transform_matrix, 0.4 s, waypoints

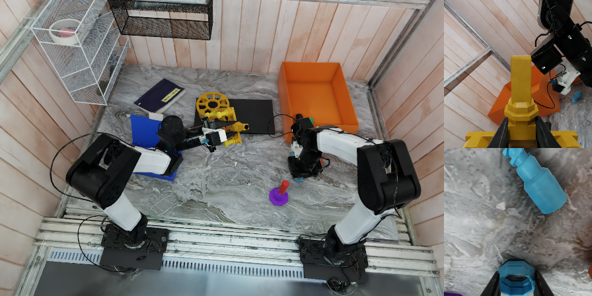R 254 -218 17, -1 -1 -100, 17 -99 1, 31. L 296 25 225, 33 -94 8, -68 -29 -67, 22. Camera -186 33 894, 52 3 -85, 7 -100 1
right matrix: 0.986 0.168 -0.014 0.254 0.168 -0.986 -0.009 -0.218 -0.015 0.006 -1.000 0.017; gripper: 0.031
left matrix: -0.655 -0.680 0.329 0.296 -0.166 -0.294 -0.941 0.025 0.737 -0.671 0.080 0.225; gripper: 0.022

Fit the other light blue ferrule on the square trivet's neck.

right matrix: 0.850 0.452 0.270 0.247 0.425 -0.892 0.153 -0.148 0.310 -0.015 -0.951 0.163; gripper: 0.026
left matrix: -0.655 -0.680 0.329 0.296 -0.166 -0.295 -0.941 0.025 0.737 -0.671 0.080 0.225; gripper: 0.000
